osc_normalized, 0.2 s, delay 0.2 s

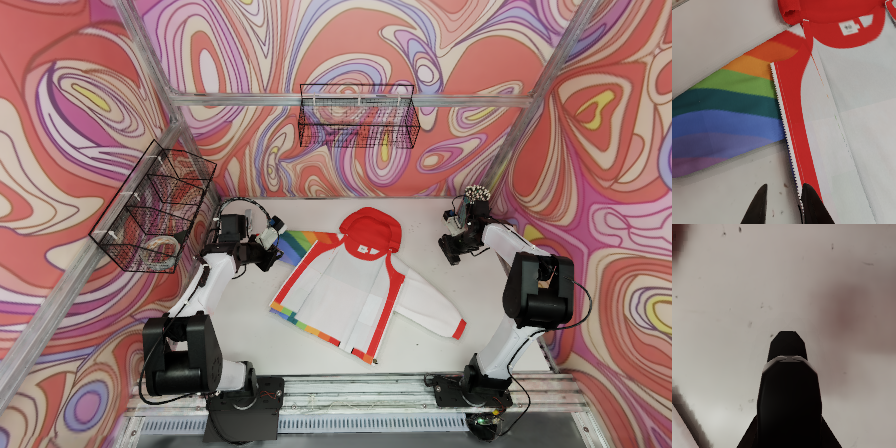R 418 -335 84, 36 9 -93, 21 -98 -1, 26. L 355 238 167, 51 -47 -72, -67 -74 1, 20. Camera -126 66 878, 64 -1 -77, -1 -100 0

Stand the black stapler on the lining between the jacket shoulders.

[-0.001, 0.114, 0.001, 0.005, -0.005, 0.070, 0.65, 0.000, 0.000, 0.000, 0.000, 0.000, 0.000, 0.58]
